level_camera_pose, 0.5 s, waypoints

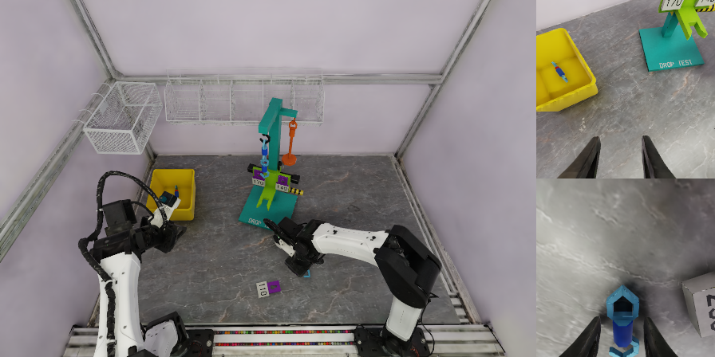R 111 860 321, -3 100 4, 70 -1 71, 39. L -263 674 366, 31 71 64, 90 1 -44, 40. Camera 877, 1 77 63, 100 -1 0
R528715330497600504570499571039 L434668342531571564590501456040

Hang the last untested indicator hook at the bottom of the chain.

R528715330498600504571499570007 L434668342531571564590500456040
